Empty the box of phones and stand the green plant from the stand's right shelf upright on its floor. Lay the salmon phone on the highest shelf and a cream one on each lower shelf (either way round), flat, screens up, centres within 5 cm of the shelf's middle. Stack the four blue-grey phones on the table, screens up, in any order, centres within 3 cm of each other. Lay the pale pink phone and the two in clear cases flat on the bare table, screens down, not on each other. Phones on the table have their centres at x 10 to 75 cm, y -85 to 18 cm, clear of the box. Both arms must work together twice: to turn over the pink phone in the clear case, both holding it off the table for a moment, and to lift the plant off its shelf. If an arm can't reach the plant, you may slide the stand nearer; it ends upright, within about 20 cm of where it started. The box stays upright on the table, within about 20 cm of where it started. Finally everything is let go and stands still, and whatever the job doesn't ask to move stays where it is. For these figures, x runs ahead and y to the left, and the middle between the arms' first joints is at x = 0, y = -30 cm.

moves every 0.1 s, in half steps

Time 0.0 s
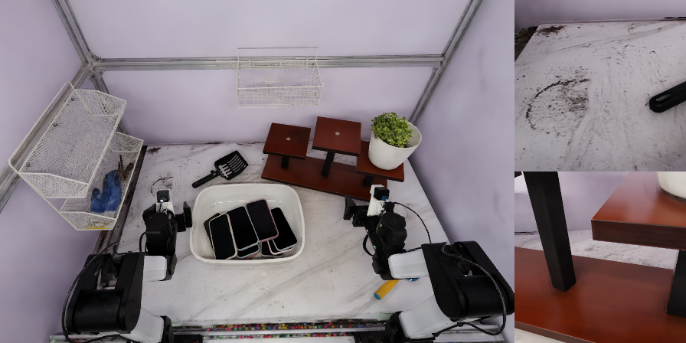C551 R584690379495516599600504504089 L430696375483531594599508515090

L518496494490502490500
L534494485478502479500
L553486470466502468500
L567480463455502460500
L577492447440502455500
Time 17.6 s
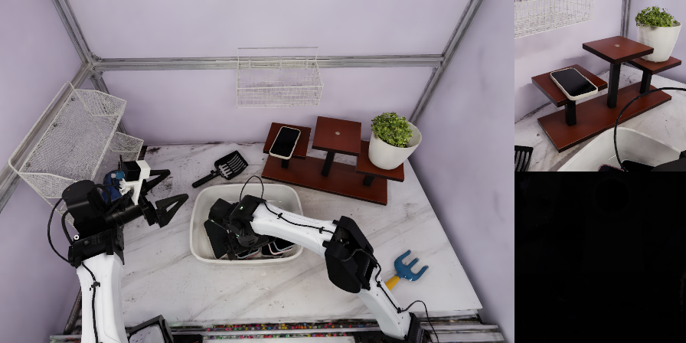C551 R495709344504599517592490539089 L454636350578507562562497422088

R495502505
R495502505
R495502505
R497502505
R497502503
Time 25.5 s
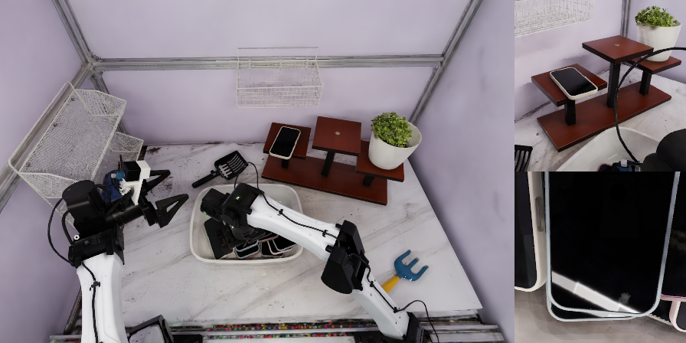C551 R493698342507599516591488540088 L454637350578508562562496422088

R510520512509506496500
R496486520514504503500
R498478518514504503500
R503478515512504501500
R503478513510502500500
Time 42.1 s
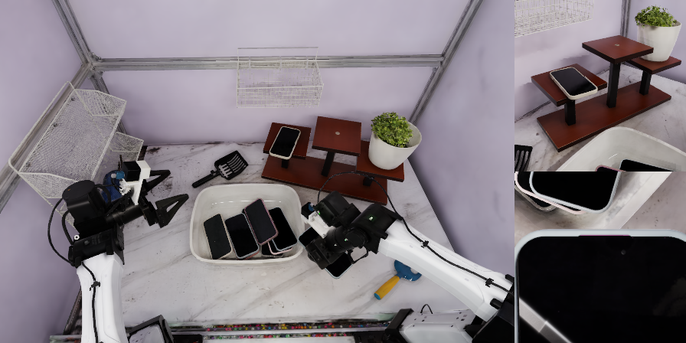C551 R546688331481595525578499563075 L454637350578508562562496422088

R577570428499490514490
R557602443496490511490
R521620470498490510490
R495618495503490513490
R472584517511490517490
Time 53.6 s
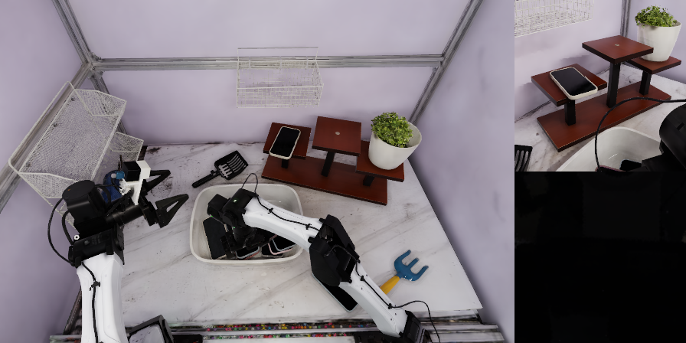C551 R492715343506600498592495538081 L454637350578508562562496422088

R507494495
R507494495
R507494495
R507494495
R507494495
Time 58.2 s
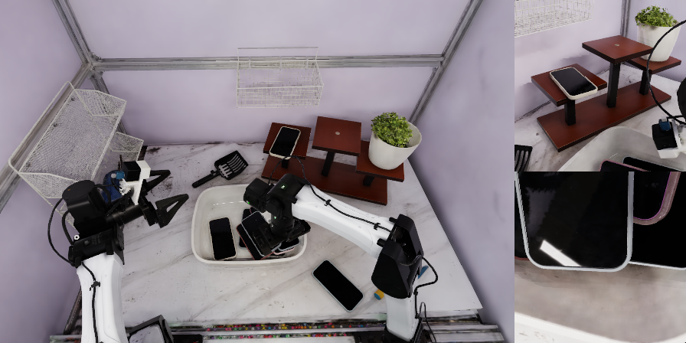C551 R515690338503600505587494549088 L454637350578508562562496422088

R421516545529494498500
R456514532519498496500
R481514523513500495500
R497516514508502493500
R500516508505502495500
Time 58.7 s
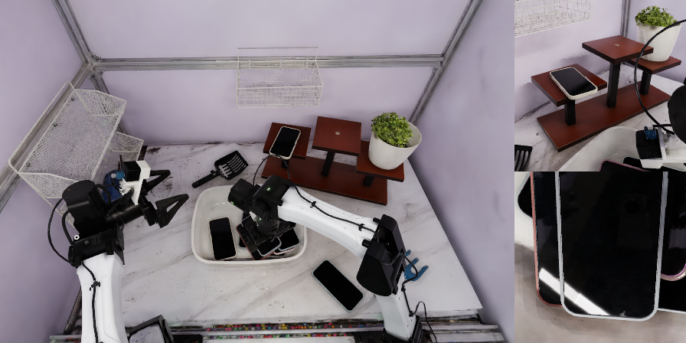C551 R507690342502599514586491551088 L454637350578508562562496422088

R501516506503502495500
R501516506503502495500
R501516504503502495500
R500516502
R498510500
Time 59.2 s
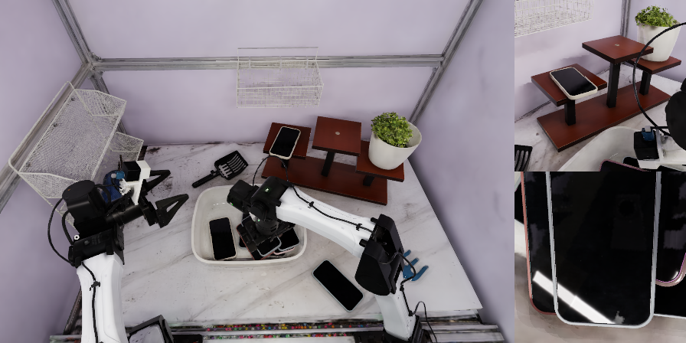C551 R507691343504599516586488550088 L454637350578508562562496422088

R500508498
R500506498
R502504498
hold
hold
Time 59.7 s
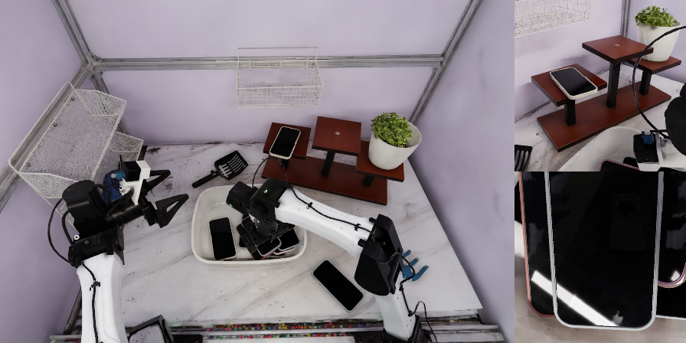C551 R507692343505599516586488550088 L454637350578508562562496422088

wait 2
R490518518500500492500
R478536536502500482500
R471550551503500476500
R479552551504498472500
R496540536503498478500
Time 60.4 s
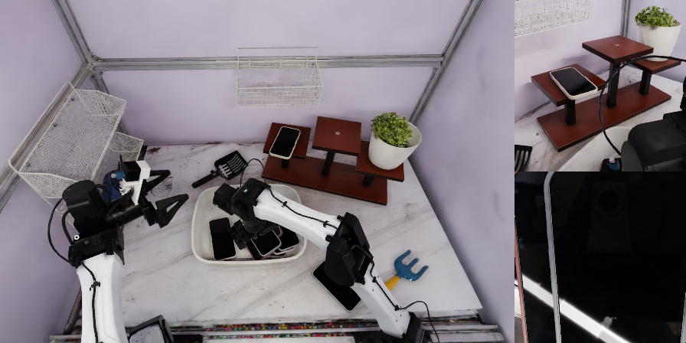C551 R501703351515597517584479549088 L454637350578508562562496422088

R509528524501498486500
R516508512502498492500
R512496509
R509496506
R507492506
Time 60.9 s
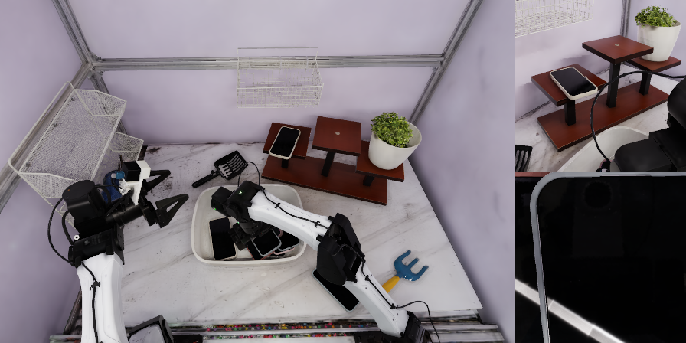C551 R501706352519597517583475550088 L454637350578508562562496422088

R507502506
R509512504
R509516504
R507514506
R507514506
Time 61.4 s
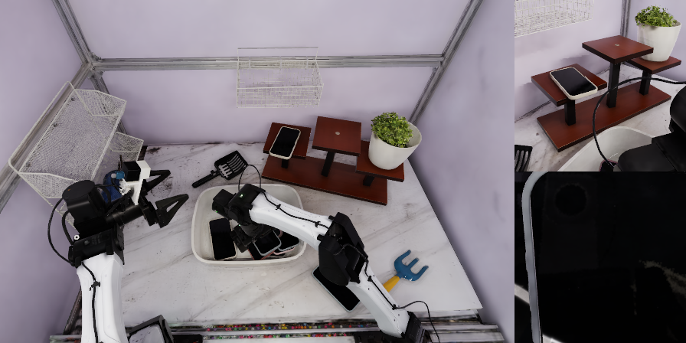C551 R502708352519596519582474551088 L454637350578508562562496422088

R507514506
R507514506
R507514506
R507514504
R507514504
R507514504
R507514504
R507512504
R507512504
R507512504
R507512504
R507512504
R507500504
R507488504
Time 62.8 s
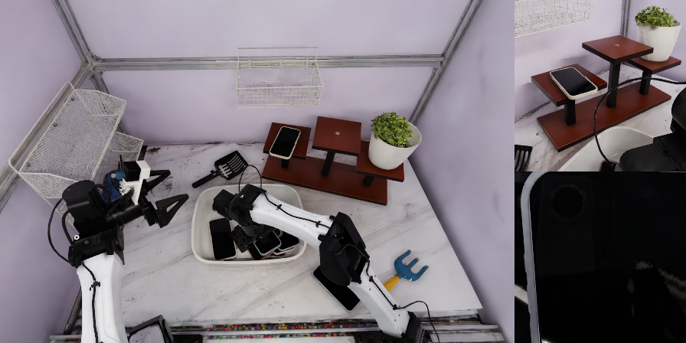C551 R502708353519596520582474551088 L454637350578508562562496422088

R510490508
R514492511
R507492506
R498492498
R497492493
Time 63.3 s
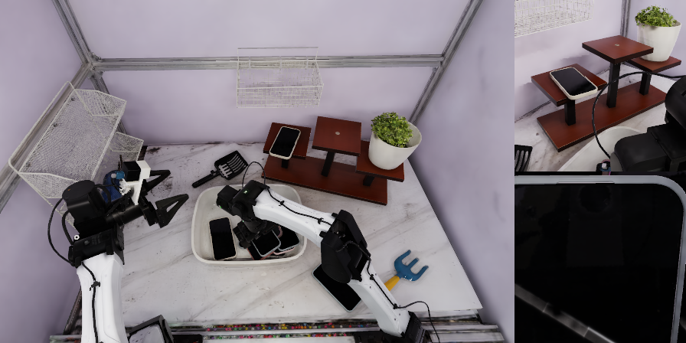C551 R505708355519596519583474549088 L454637350578508562562496422088

R495492493
R497498493
R497506493
R499512494
R499516494
R497512495
R497508495
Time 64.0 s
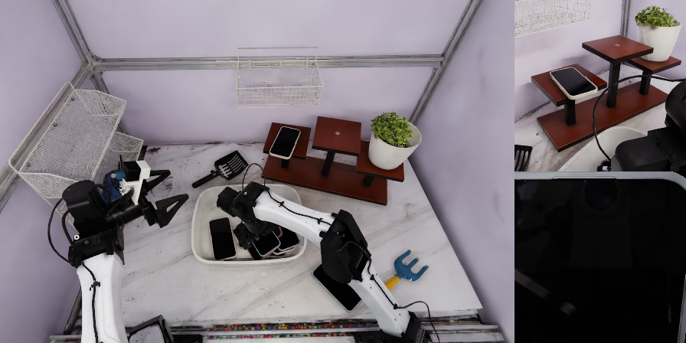C551 R505709355519596519582473550088 L454637350578508562562496422088

R497508493
R497508493
R497508493
R497508493
R497508495
R497508493
R497508493
R497508493
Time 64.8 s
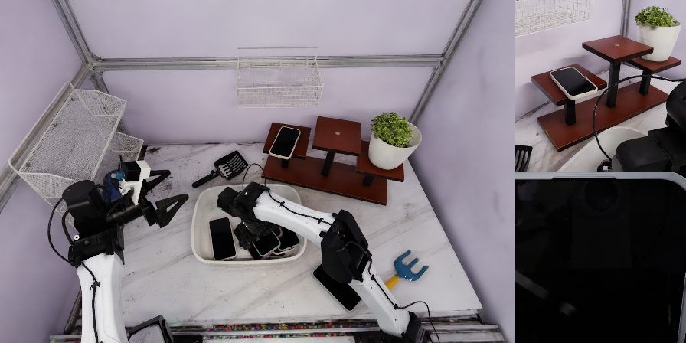C551 R505709355519596519582474550088 L454637350578508562562496422088

R497508495
R499508496
R497508495
R497508493496500499474
R499508494496500499474
R501506496498500498486
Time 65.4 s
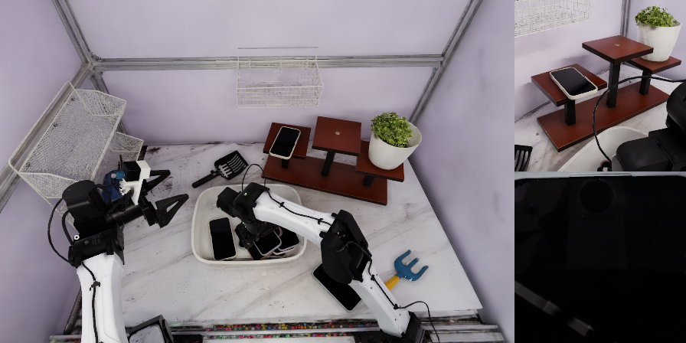C551 R504709355518596519583475550075 L454637350578508562562496422088

R503506497498500498489
R502506498498500498489
R502504498498502498489
R505482495
R510458492
R518434483
R527412477
R520416484
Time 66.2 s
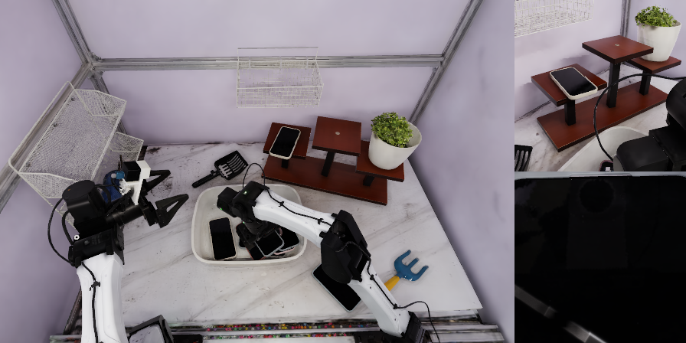C551 R506708353522596516582473551075 L454637350578508562562496422088

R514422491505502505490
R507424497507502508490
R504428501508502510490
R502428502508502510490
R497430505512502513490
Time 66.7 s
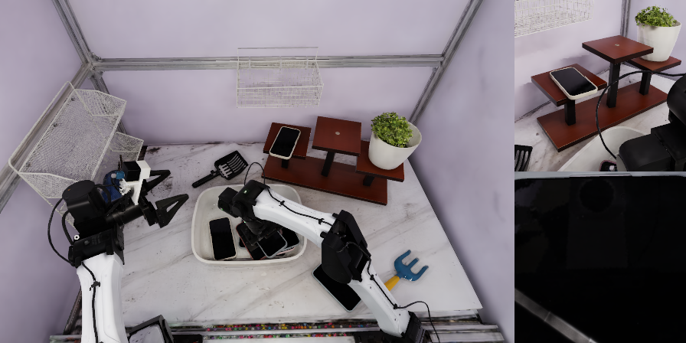C551 R508706351524596513581472552075 L454637350578508562562496422088

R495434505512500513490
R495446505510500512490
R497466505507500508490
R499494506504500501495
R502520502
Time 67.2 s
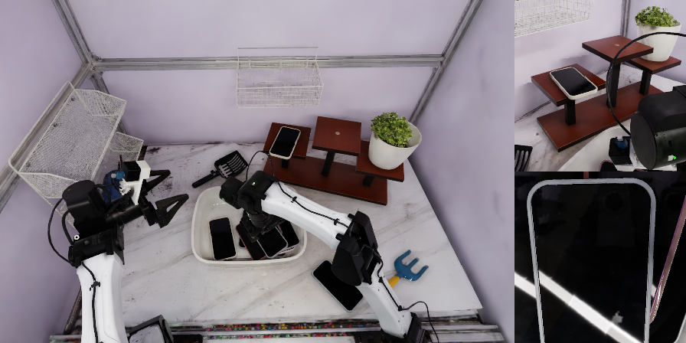C551 R507695352517597519583476550064 L454637350578508562562496422088

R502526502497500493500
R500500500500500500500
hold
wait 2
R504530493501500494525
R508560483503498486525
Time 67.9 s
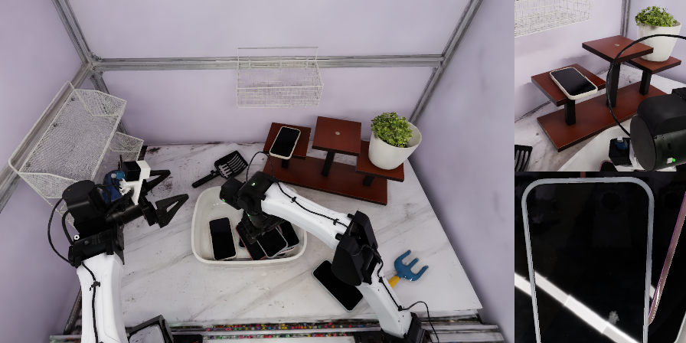C551 R508695352518597519583475550075 L454637350578508562562496422088

R507556487502498488513
R495526493507498497500
R485500505509498506500
R491496506507500504500
R495502505
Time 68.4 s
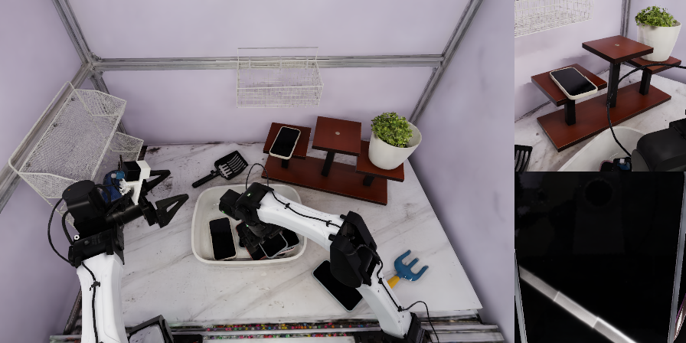C551 R509703350524595519581470550088 L454637350578508562562496422088

R499512504
R502518500
R504516501
R501508504503498507500
R501506506503498507500
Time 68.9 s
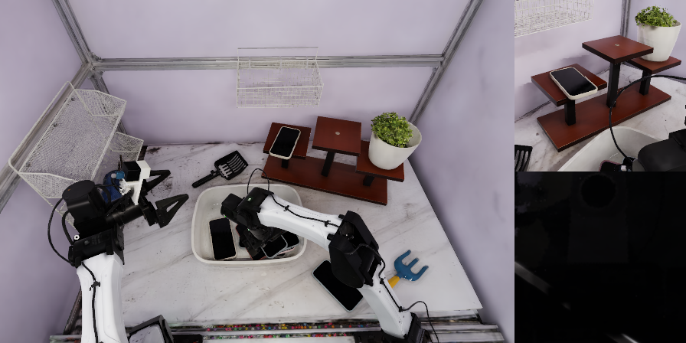C551 R511707350524595520581469550088 L454637350578508562562496422088

R499506506
R497504503
R497504503
R497504503
R497504503
R497504503
R498504502
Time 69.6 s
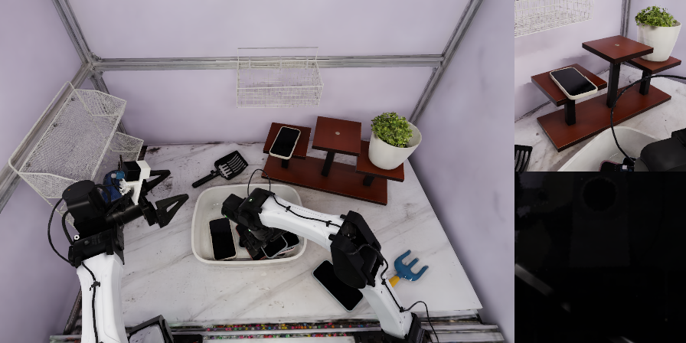C551 R510707350523595521581470550088 L454637350578508562562496422088

R498504502
R500504500
R500504500
hold
hold
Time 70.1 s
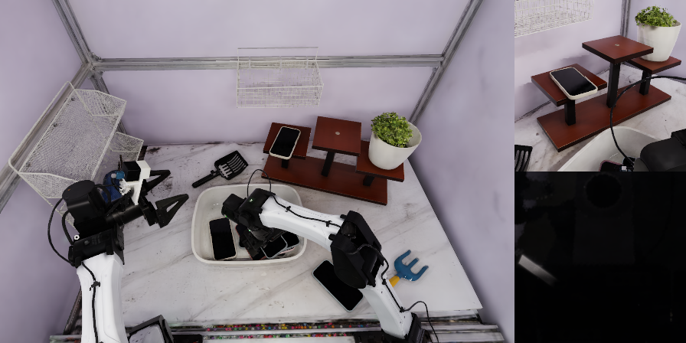C551 R510708350522595521581470551088 L454637350578508562562496422088

hold
R500500498500502500475
R500500498500502500475
R498502498500500500486
R500500498500500500489
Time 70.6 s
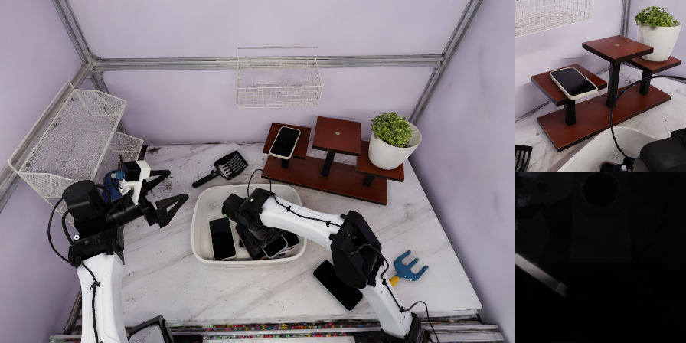C551 R510708350522595521581470551075 L454637350578508562562496422088

R500500498500500500489
R500500498500500500489
R500476498
R500452498
R519410498499498512490
R537372500501496525490
R570370486503492542490
R591376474509490553490
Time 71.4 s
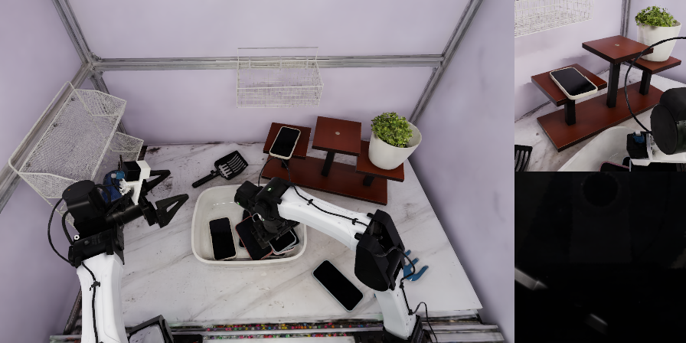C551 R519695348511598519584481551075 L454637350578508562562496422088

R599412449514484558490
R582444440518480559490
R574476432519478553490
R570486431519478547490
R567504433515478536490
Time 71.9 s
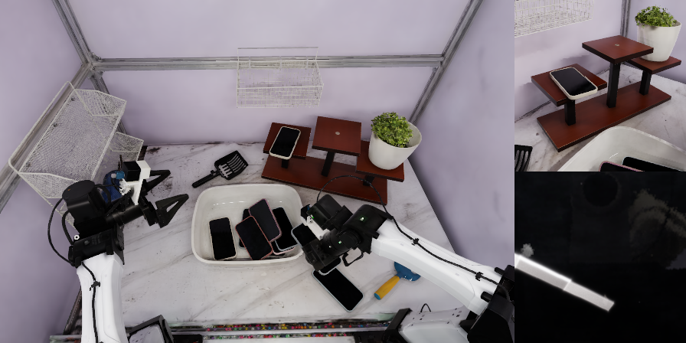C551 R545690330484596522583501555075 L454637350578508562562496422088

R571518433511480525490
R566548438498478500490
R564572438484476480490
R544588458481478473490
R532598472483482476490
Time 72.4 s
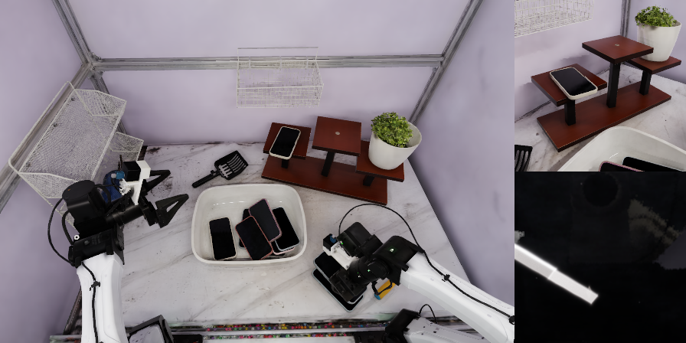C551 R561705315489599512578501563075 L454637350578508562562496422088

R514576493493488486490
R497548514505492497490
R486520528511494504490
R484508529513496507490
R487506524509496504490
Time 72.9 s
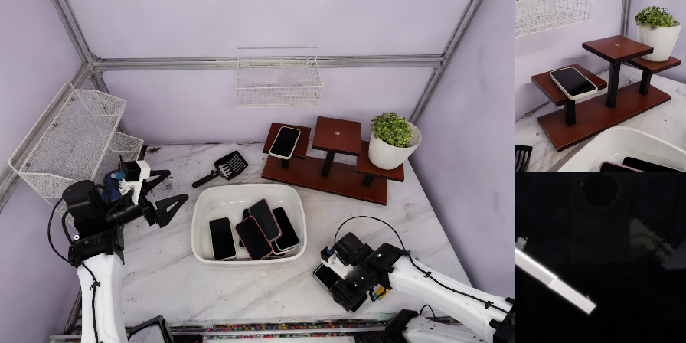C551 R563715313493599508576500565075 L454637350578508562562496422088

R490508518507498504490
R491508514506498501490
R493510513
R491504514
R493502515
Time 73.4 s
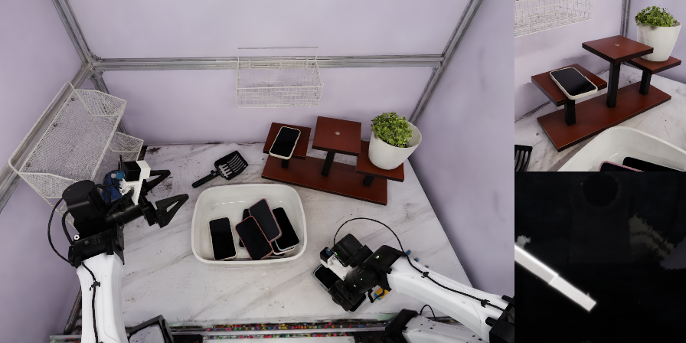C551 R563717313492599509576500565075 L454637350578508562562496422088

R493502513
R493500515
R493502513
R493502513
R493500513
R494498511
R497498505
R498496502
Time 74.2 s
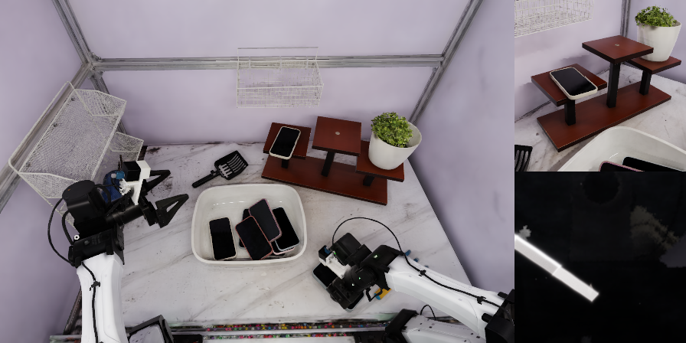C551 R562718315492599511575499566075 L454637350578508562562496422088

hold
R500496498
R502496498
R500496498
R501496496
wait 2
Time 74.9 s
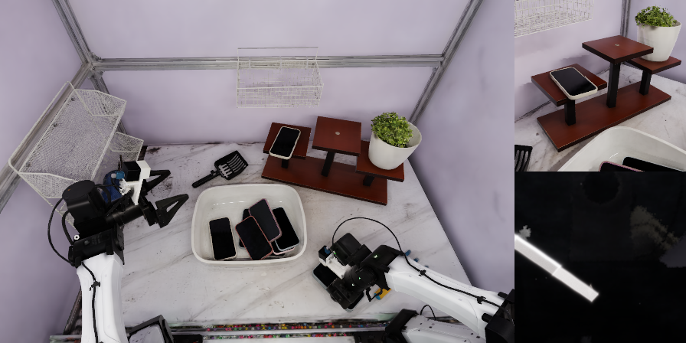C551 R562718315492599511575499566075 L454637350578508562562496422088

hold
hold
R500496502500500502515
R500498502500500502515
R497498503502500502511
hold
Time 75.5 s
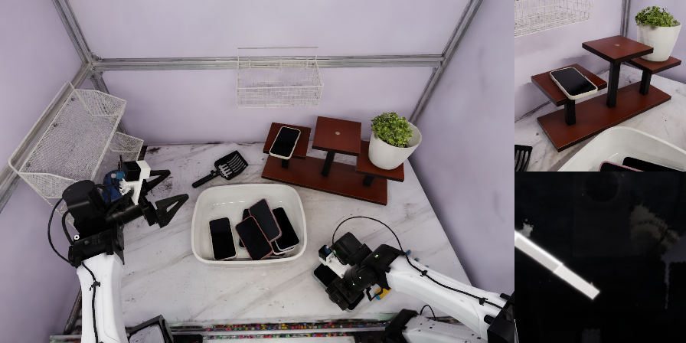C551 R562717315492599511575499566088 L454637350578508562562496422089

R500504498
R500504498
R500464500
R498422500
R471390529499504496500
R449386548498506489500
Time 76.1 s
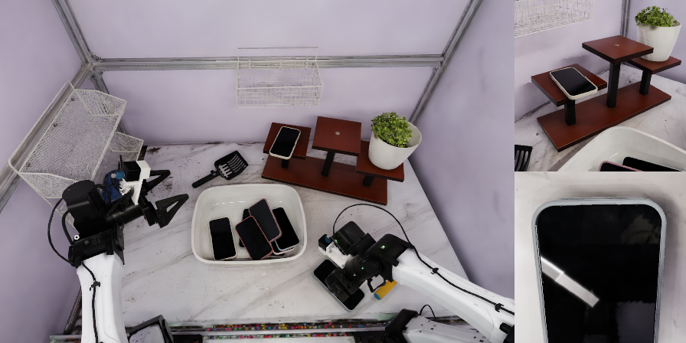C551 R558703320489598515575498566088 L454637350578508562562496422089

R427418564494512482500
R416448568491516476500
R406470568494520472500
R395474572498522473500
R386486564502524472500
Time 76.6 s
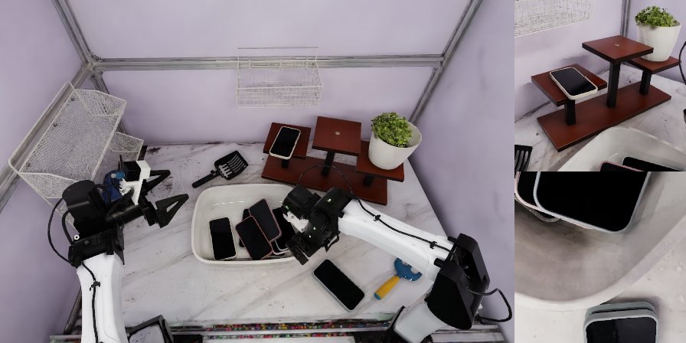C551 R533691338499599514578492562088 L454637350578508562562496422089

R386498557504524470500
R385518543506524471500
R385534533509524469500
R394552516510524471500
R403564506514522472500
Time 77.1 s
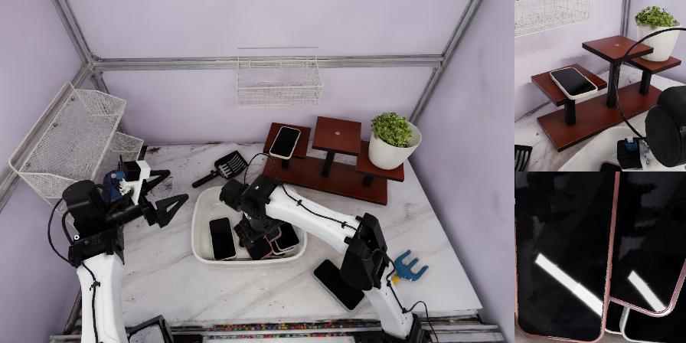C551 R502694349510597520582480553088 L454637350578508562562496422089

R444566494511520476500
R477562493509516477500
R509542494504514480500
R514522501505510487500
R514514503504506489500
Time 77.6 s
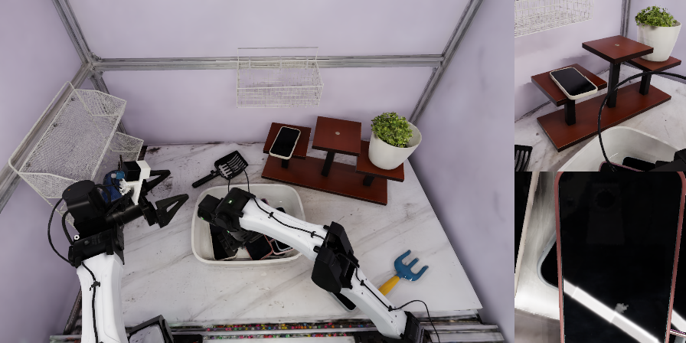C551 R495701347517596523584474548088 L454637350578508562562496422089

R514514503504504491500
R514514501502504490500
R514514501502504490500
R512514501500504490500
R510516500500502492500
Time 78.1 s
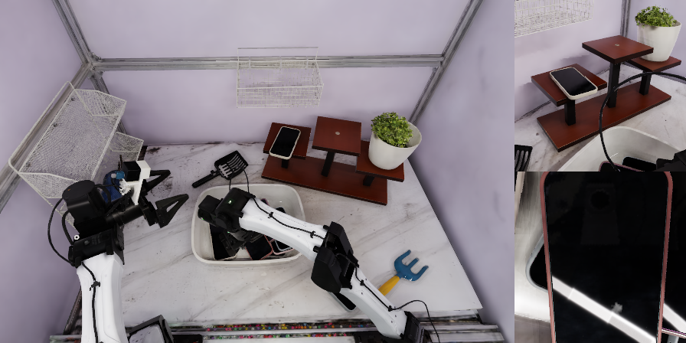C551 R496701347519595524584471546088 L454637350578508562562496422089

R506514499
R502506498
hold
hold
R507520506497500497500
R514536513493502492500
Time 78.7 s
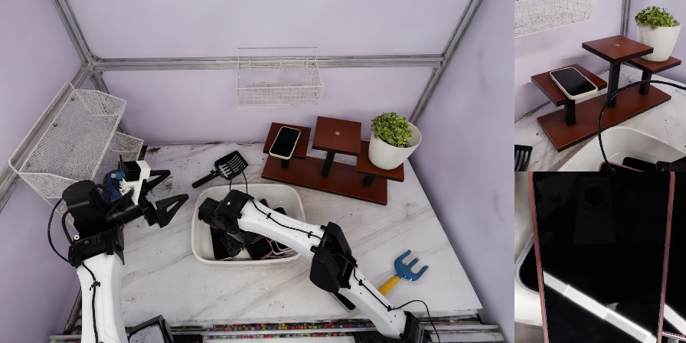C551 R497704347523594523583469545088 L454637350578508562562496422089

R510532512495500495500
R504522511
R503516507
R499518504
R501520504
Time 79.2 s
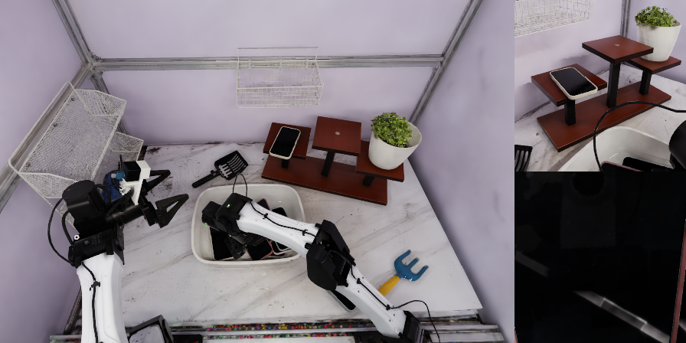C551 R500711349528594521583466545088 L454637350578508562562496422089

R497508505501496506500
R492498507502496509500
R491500504502496509500
R489500504500496508500
R489500502500496508500
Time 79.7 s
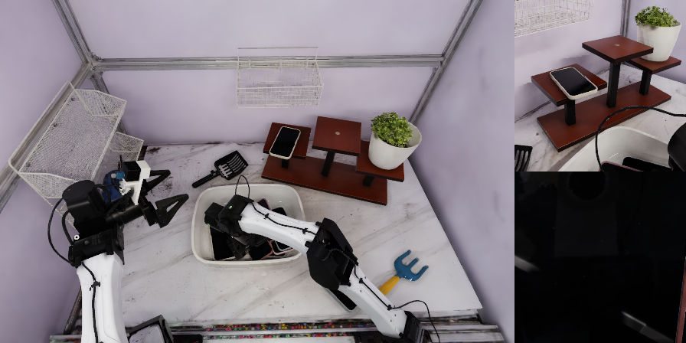C551 R501713349528594521583465544088 L454637350578508562562496422089

R489500502499494506500
R489500502499494506500
R488500499499494506500
R490500500499494506500
R490500500499494506500
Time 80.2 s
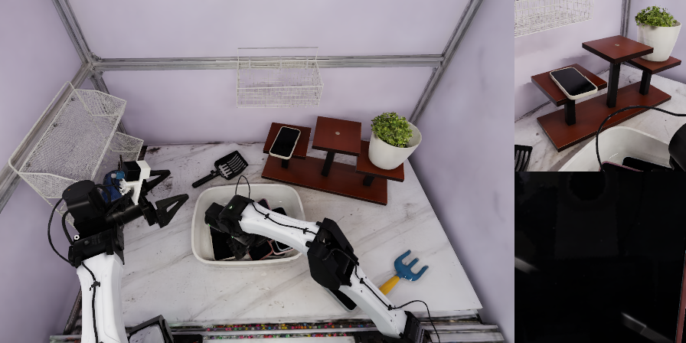C551 R501713349527594522583466544088 L454637350578508562562496422089

R490500500499494506500
R492500498497496503500
R495500497
R497500497
hold
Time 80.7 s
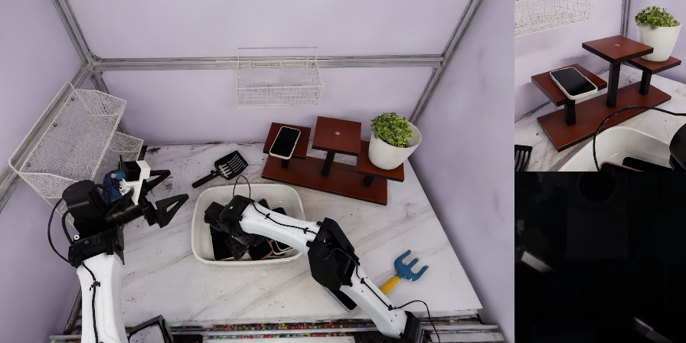C551 R499714350524595522582468547088 L454637350578508562562496422089

R505498497
R505496497
R505496497
R505496497
R504498499
hold
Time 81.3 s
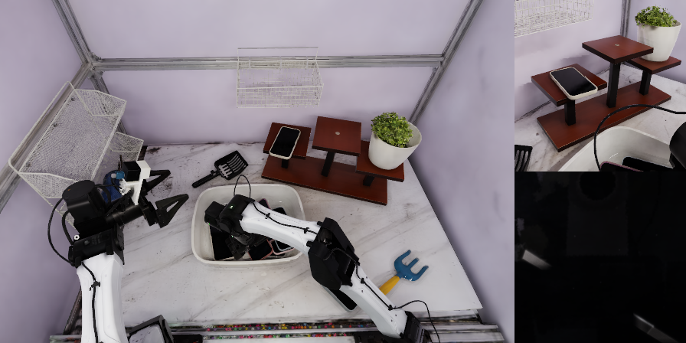C551 R500713349524595521583468546088 L454637350578508562562496422089

hold
hold
hold
hold
R500506500502500500491
R500508500502500500491
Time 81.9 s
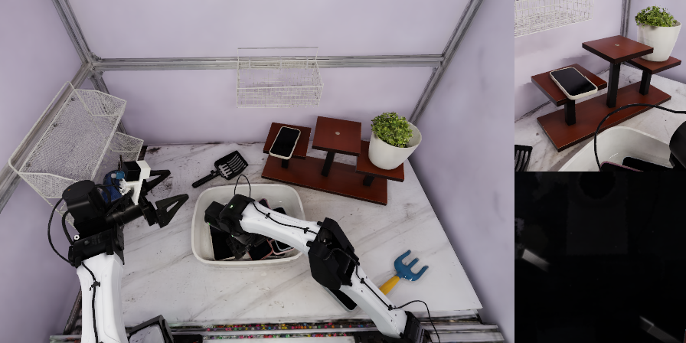C551 R500713349525595521583468546082 L454637350578508562562496422089

R500508502502500500494
R500506502
R499504504
R499504504
R499502504502500500484
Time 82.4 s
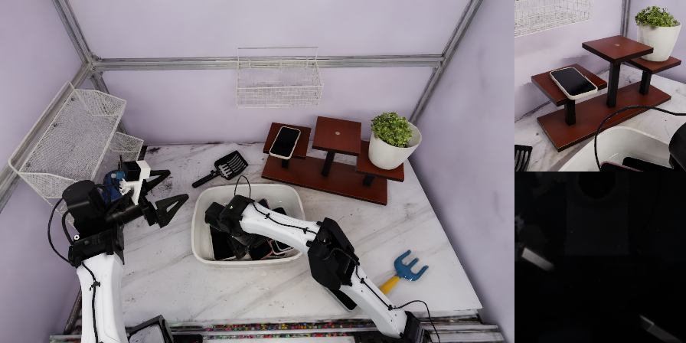C551 R500714349525595521583468546077 L454637350578508562562496422089

R499502504502500500484
R501502504502500500489
R501502504502500498489
R501500504502500500489
R502474502
R500448502
R514400519513506505490
R529356537526512512490
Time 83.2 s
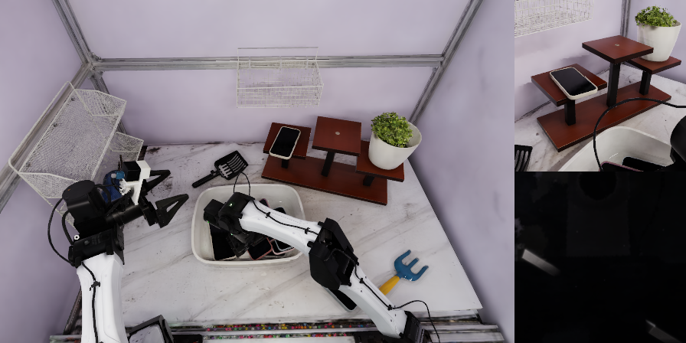C551 R499710350524595522583468545075 L454637350578508562562496422089

R557332557534518515490
R578302574540524523490
R595296590544528526490
R609310595542528523490
R617338592537526520490
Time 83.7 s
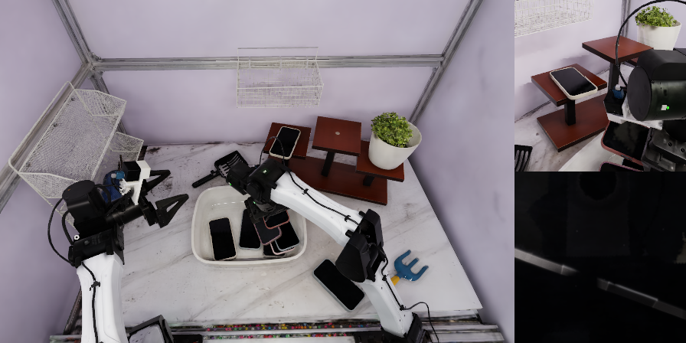C551 R515683365519591536593472524075 L454637350578508562562496422089

R617358592533524517490
R615360592535522518490
R613352592541520521490
R611342593550520523490
R610334597557520522490
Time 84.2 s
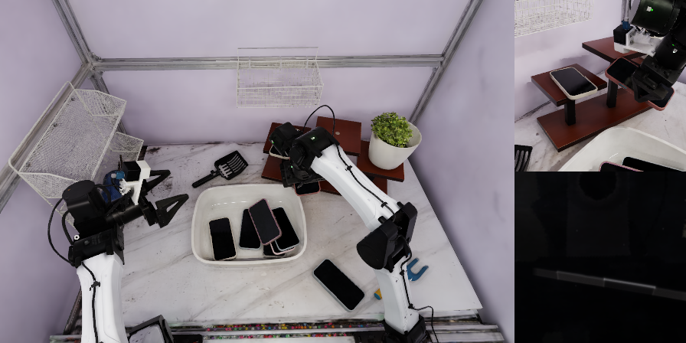C551 R539668383520588544597476503075 L454637350578508562562496422089

R605336610567522522490
R603344622571524521490
R600358627576526518490
R597364631578526517490
R567392600568518515490
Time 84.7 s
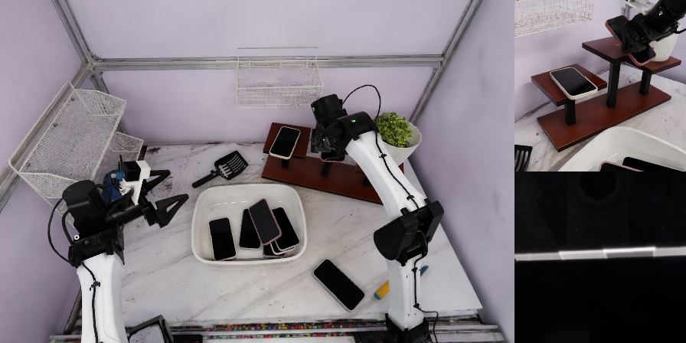C551 R561657406525574563597486479075 L454637350578508562562496422089

R538416569557512512490
R512420537545504510490
R506418532540504506490
R502418529538502506490
R502420529535504507490
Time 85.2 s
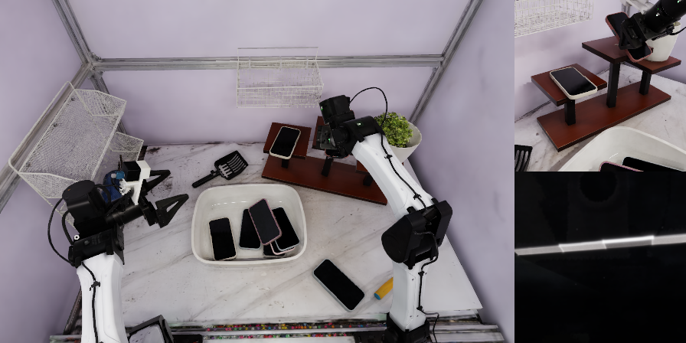C551 R564657408525570567597488477075 L454637350578508562562496422089

R502422529535504507490
R502422529535504507490
R502428529535504507490
R502442521529502508490
R502460509519502506490
